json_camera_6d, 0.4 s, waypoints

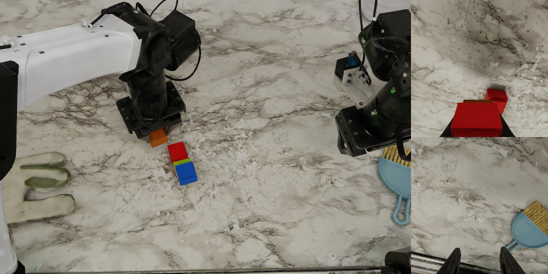R 246 9 662, -5 38 92, 95 -25 16, 48. L -90 -9 739, -1 52 86, 90 -37 24, 31. Camera 697, 0 -52 -86
{"right": {"position": [0.246, 0.009, 0.662], "rotation": [-0.294, -0.889, 0.350, 0.955, -0.254, 0.155], "gripper": 0.048}, "left": {"position": [-0.090, -0.009, 0.739], "rotation": [-0.441, -0.770, 0.462, 0.898, -0.373, 0.236], "gripper": 0.031}}

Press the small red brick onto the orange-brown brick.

{"right": {"position": [0.246, 0.009, 0.662], "rotation": [-0.294, -0.889, 0.350, 0.955, -0.254, 0.155], "gripper": 0.047}, "left": {"position": [-0.071, -0.017, 0.750], "rotation": [-0.322, -0.810, 0.490, 0.947, -0.274, 0.169], "gripper": 0.020}}
